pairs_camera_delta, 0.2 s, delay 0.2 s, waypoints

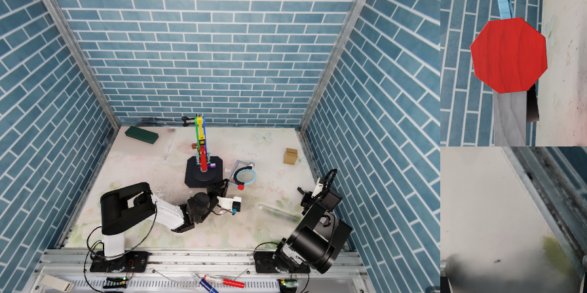R 416 220 884, 30 -16 94, 92 32 -23, 25. L 26 151 822, 58 -55 60, 6 77 64, 12. Camera 861, 1 -65 -76

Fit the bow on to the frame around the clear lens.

R: position x=-10 y=-25 z=-32 rotation rx=-3.3 ry=-2.7 rz=-4.2 grip=-12 | L: position x=+0 y=+0 z=+0 rotation rx=+0.1 ry=-0.2 rz=+0.0 grip=-12
